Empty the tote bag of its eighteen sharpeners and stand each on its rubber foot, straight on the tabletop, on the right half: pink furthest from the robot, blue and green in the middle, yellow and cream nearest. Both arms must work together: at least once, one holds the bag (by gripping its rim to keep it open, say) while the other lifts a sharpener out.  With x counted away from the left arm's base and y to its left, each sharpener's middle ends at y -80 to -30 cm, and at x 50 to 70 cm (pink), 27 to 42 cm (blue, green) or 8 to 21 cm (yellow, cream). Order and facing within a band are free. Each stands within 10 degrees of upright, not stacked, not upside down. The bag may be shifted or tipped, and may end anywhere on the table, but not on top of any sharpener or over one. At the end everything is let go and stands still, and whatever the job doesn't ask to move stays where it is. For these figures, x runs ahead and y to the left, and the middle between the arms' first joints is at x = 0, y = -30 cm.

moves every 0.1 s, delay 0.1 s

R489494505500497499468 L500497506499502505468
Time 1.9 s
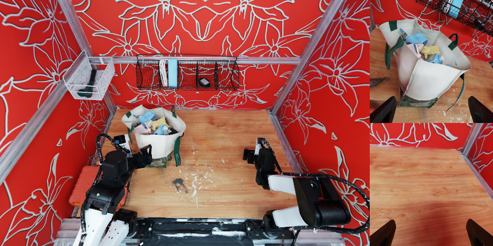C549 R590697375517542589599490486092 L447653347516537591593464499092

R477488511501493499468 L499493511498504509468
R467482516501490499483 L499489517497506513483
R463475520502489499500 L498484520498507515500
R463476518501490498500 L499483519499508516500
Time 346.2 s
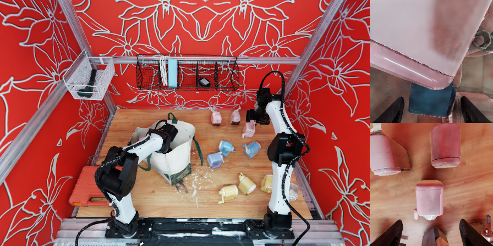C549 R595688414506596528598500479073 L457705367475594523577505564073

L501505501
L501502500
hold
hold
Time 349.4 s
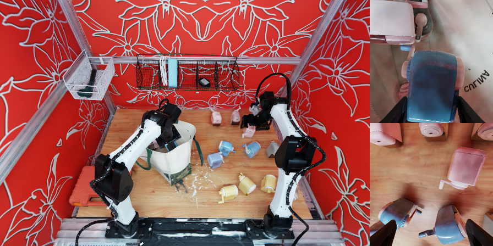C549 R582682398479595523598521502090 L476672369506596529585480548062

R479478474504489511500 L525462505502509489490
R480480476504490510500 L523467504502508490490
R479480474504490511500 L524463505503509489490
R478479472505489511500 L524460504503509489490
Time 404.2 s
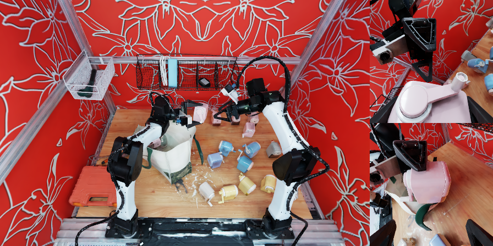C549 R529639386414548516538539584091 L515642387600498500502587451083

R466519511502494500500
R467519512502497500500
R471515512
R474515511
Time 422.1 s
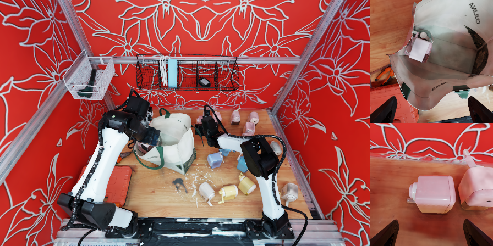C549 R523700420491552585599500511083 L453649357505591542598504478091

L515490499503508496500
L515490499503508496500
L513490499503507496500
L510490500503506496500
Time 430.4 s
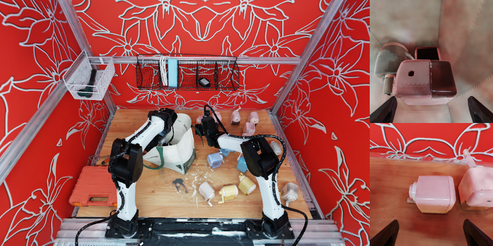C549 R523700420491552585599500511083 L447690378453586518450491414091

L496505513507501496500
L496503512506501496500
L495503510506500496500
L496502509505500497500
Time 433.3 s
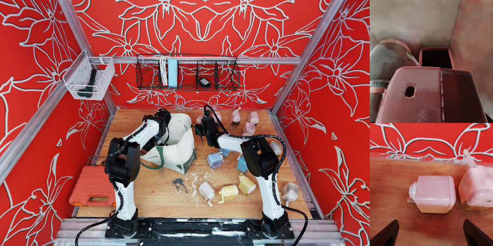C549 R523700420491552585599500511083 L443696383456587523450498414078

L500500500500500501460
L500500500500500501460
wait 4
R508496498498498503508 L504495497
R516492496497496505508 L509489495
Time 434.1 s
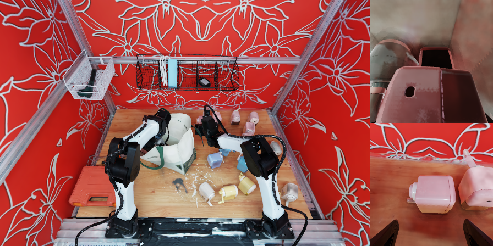C549 R523700420490552585599500511085 L442696383456587523450498413078

R524484488496492511505 L516480492500500497490
R533473482495490515500 L523471491500500494490
R526459475498487519500 L525464493501500485490
R514452470501484522500 L526461494501499479490
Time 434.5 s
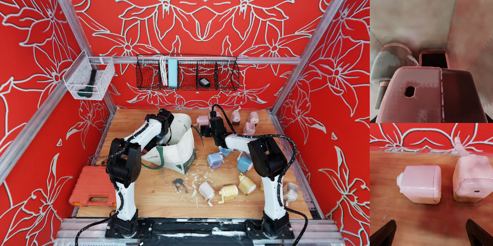C549 R532700417482557580598509516091 L446693381457588522449496414078

R499456462503481522500 L526460493500499473490
R492460458504480522500 L528462493499500471490
R486460455505480522500 L527464492497500469490
R485457454507480522500 L528464491497500469490
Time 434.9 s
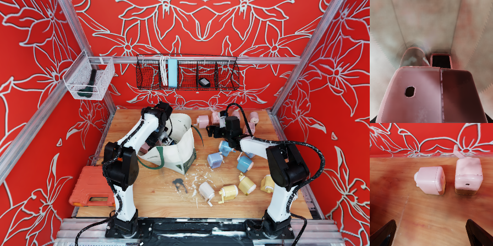C549 R535690406459552575591528530091 L453683379477595522449507414078

R484455456508481521500 L529465491497501470490
R483456457508482520500 L530465491497502470490
R486463466508485517500 L526470492498502475490
R487466465507486516500 L525470493499502475490
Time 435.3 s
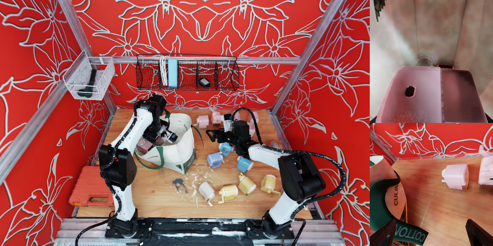C549 R531680393439540569578542546091 L459675378500598518453516413078

R488467463507485515500 L526469493499502475490
R490469464506487514500 L524469494500502476490
R489466462507486514500 L525465495500502475490
R488466460507485514500 L526465494500502474490
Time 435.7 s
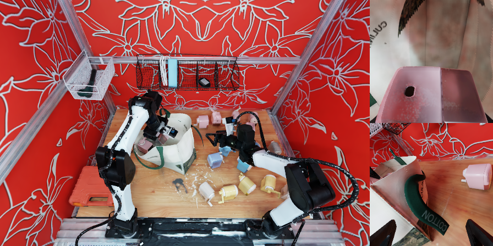C549 R528674383426529561566550556091 L463670377518597516456522413078

R489471462506486513500 L525466495500502476490
R488471459506485513500 L526467495500503475490
R488470456506484513500 L527465494500502473490
R489472458506485511500 L526467495500502474490
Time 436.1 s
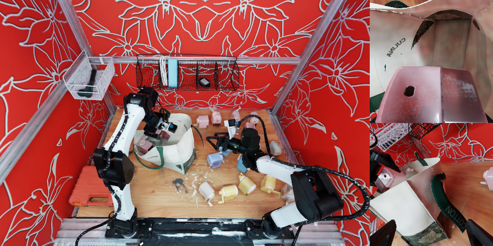C549 R526668374417518553553554565091 L468663376534593515460529413078

R488471455506484511500 L526465495500502474490
R489472453505483511500 L527461495500502473490
R491476456504484510500 L526462495500502474490
R492476454504483510500 L526460490501503475490
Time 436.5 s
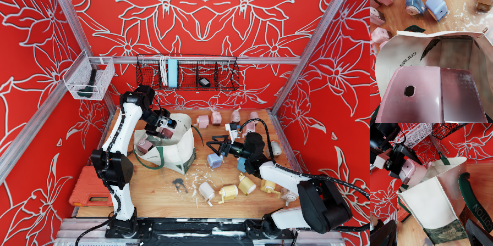C549 R523661362409507541538556573091 L473657375550585513465534413078

R492476452503482510500 L526458484503504477490
R493479455503483509500 L523458483504504479490
R494479455503482508500 L526457474507507483490
R496480455502482507500 L531461468509510487490
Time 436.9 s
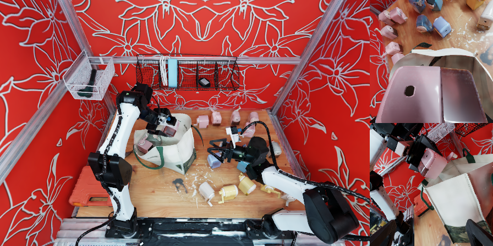C549 R520655351404498527521557579091 L477650372562577513468540414078

R497482455502483507500 L533466467509511489490
R498484458502484506500 L537471465510513491490
R499487463501486505500 L537476467510514493490
R500488466500487504500 L538481467510515495490
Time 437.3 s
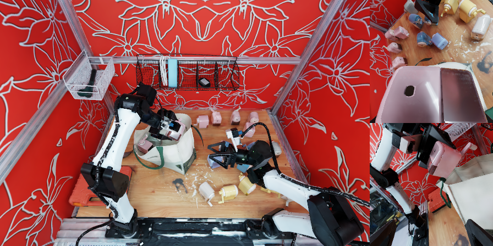C549 R518649341401492512505557582091 L484643361566574512461547421078

R501492474501491503500 L535486467511514497490
R501495482501494502500 L530491469511512498490
R502499488500497501500 L524493474511510498490
R501501491 L521491481511508497490
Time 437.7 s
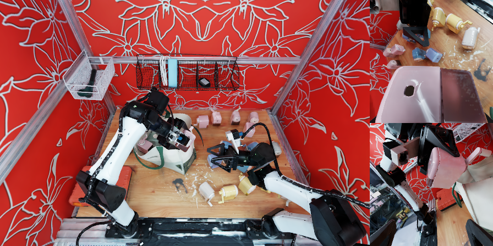C549 R518647336401489504497557582091 L494643348566575507449551431078

R501501492 L516490491508505496490
R501501492 L513492493507503496490
R502500494 L511494494507502496490
R501500496 L511494491506503495490
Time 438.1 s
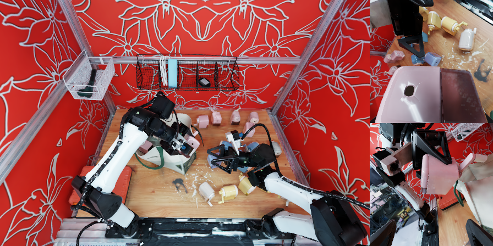C549 R518647334401489503496557582091 L497644343564577508443554437078

L511491492506503494490
L511490495506502494490
L511491495506502494490
L511491495505502494490
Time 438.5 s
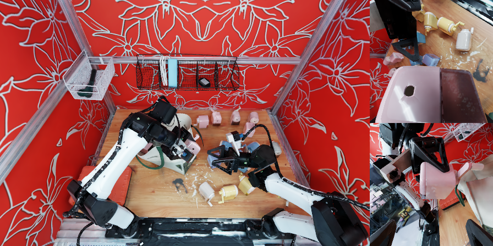C549 R518647333401489502495557582091 L498645340563577509441555441078

L511491495505502494490
L511489497504502494490
L510488499504501494490
L509487501503501494490
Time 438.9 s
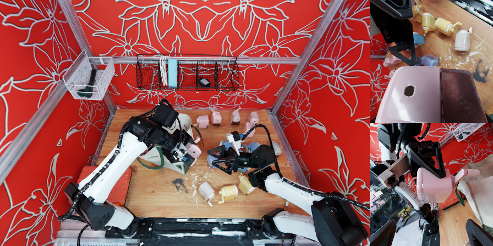C549 R518647333401489502495557582091 L498647338563577510440556443078

L509487502503501493490
L509488501502501493490
L509488501502501493490
L508489500502501494490
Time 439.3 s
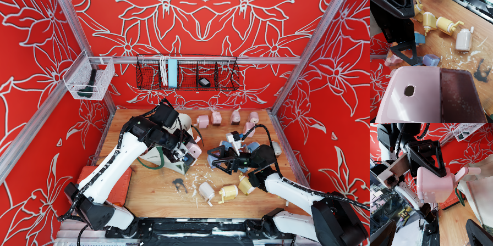C549 R518647333401489502495557582091 L499646338563577511441557443078

L507491498501501495490
L505494498500501496490
L503496498
L501499499
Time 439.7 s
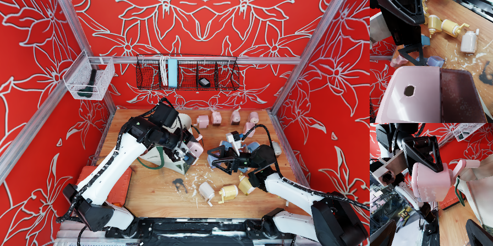C549 R518647333401489502495557582091 L501644338566574512443560444078

hold
hold
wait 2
R493498500499499501500
R485497499498497503500
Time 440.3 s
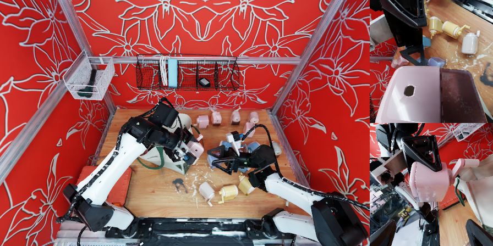C549 R518647333401489502495557582091 L501643338567573511443561444078

R474495500497497505500
R468492504496498506500
R466486507499501506500
R467480509501503506500
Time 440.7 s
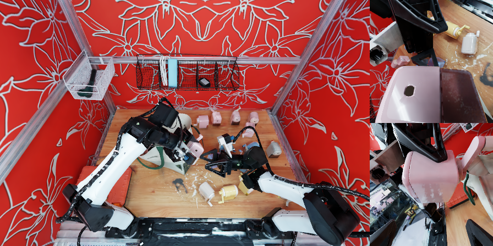C549 R510649330401488495488562578091 L501643338567573511443561444078

R470481511502505505500
R472485512502505503500
R477489513502506502500
R482493513501506501500
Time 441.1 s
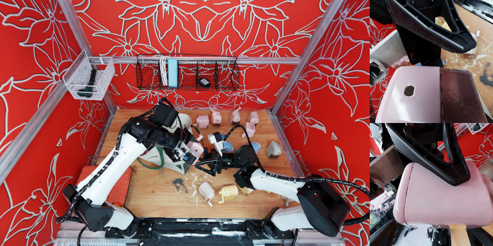C549 R501645329402484493485561578091 L501643338567573511443561444078

R488496512501505500500
R493498512501505500500
R495498511501504500460
R496498510501503500460
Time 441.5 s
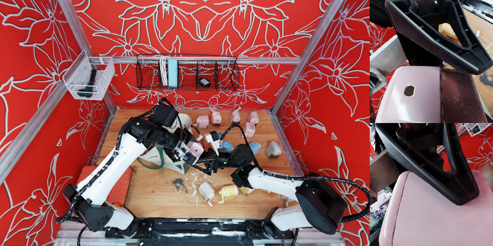C549 R498644330401484495486561578081 L501643338567573511443561444078

R496498508501503500460
R497496506502501501460 L499502502
R497496505502501501460 L500502502
R498496505502502501460 L500502502
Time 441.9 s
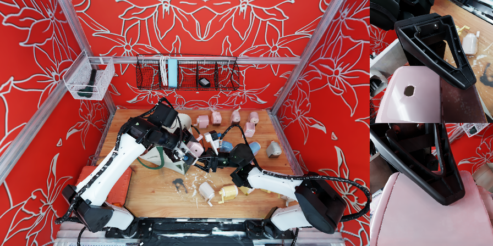C549 R497644331401484497487561578063 L501643338568573512444561445078

R499497504 L501502501499500501514
R500497504 L502503501499500501514
R500497503 L502503501499501501513
R501497500 L501502501
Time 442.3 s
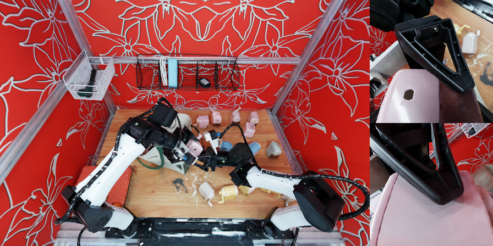C549 R497644332401484498489561579063 L501643338568573512444561445091

R501497499 L500502501
R501497498
R501497497 L492491498
R501497497 L485483497
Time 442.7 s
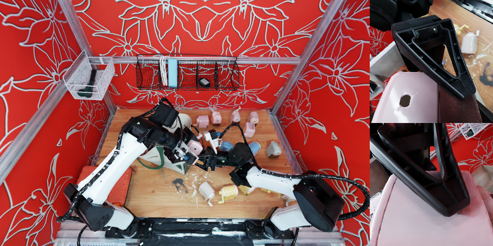C549 R497644333401484499489560579063 L501644338567573511443560444091

R501497497 L476475496500500500500
R501497498 L470474494499499501500
R507499510503503499490 L466486501497495505482
R512501521506507497490 L465499508497490508482
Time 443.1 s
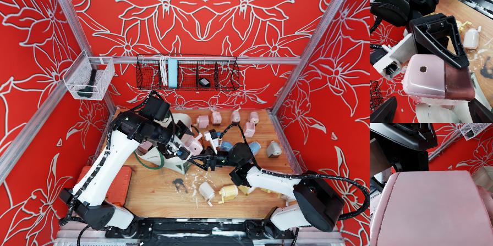C549 R497644333401484499489560579063 L494634340567572516445563445087

R518504532508510494490 L466508513497487509490
R523505539509512493490 L467511516498485510500
R523506537508512492490 L469509516500485510500
R523508535507511491490 L469505515501483509500
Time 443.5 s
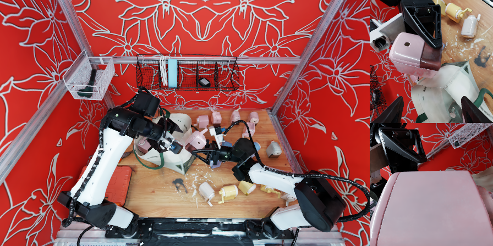C549 R502645343401487510501554584063 L485634344560576524449560438074

R524510534506510490490 L468501514502482508500
R524511533505510489490 L468499513503482508500
R526513533504509488490 L467495511505482507500
R526515532502508488490 L466492510506481507500
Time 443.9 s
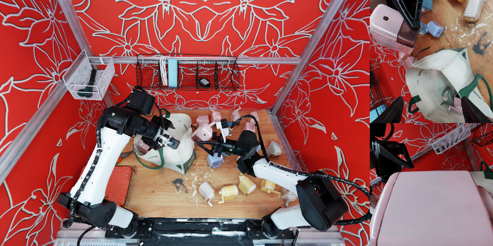C549 R509647355403495523518548586063 L477636349549580533454557432074

R526516531501508488490 L466490509507481507500
R526520531500507487490 L466490511507481507500
R525525531498506486490 L467491513507481507500
R525528532497505486490 L467491514507481507500
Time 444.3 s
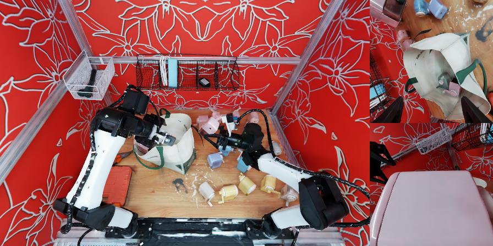C549 R518649366406503534532541585063 L469635352537582544461557428074

R524532532496504486490 L468492515507481508500
R524534530495503485490 L469493517508481508500
R524534529495502485490 L469494519508481509500
R516527518496500490490 L476495515506485506500
